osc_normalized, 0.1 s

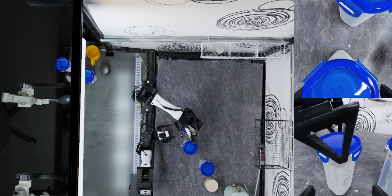R 159 89 123, 95 31 -10, 31 -95 1, 73. L 245 127 146, 11 -30 -95, -91 -41 2, 94. Camera 23 256 2016, -1 2 -100, 100 2 -1

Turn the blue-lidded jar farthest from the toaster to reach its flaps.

[0.000, 0.000, 0.000, 0.000, 0.000, 0.000, -0.53, 0.000, 0.000, 0.000, 0.000, 0.000, 0.000, -1.00]
